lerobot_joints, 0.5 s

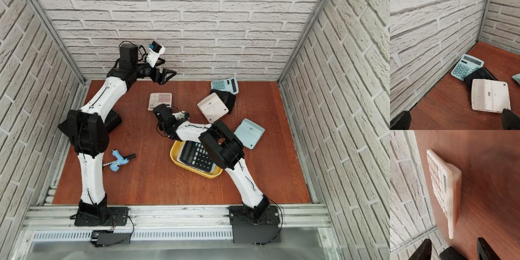R joints 46 132 90 8 20 114, 466 92 64, 78 31 -55, -57 -3 -82, 50. L joints -14 127 117 -16 40 14, 570 51 267, 51 -79 -34, -83 -56 6, 93. Camera -122 -48 911, 50 -2 -86, -1 -100 2
{"right_j1.pos": 45.9, "right_j2.pos": 132.4, "right_j3.pos": 89.7, "right_j4.pos": 7.8, "right_j5.pos": 20.3, "right_j6.pos": 113.7, "right_grip.pos": 54, "left_j1.pos": -13.6, "left_j2.pos": 127.1, "left_j3.pos": 117.4, "left_j4.pos": -16.5, "left_j5.pos": 40.0, "left_j6.pos": 14.5, "left_grip.pos": 100}

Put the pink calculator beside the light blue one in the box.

{"right_j1.pos": 46.0, "right_j2.pos": 132.8, "right_j3.pos": 90.5, "right_j4.pos": 7.7, "right_j5.pos": 20.9, "right_j6.pos": 113.8, "right_grip.pos": 53, "left_j1.pos": -13.2, "left_j2.pos": 129.3, "left_j3.pos": 118.5, "left_j4.pos": -18.6, "left_j5.pos": 39.5, "left_j6.pos": 14.6, "left_grip.pos": 100}
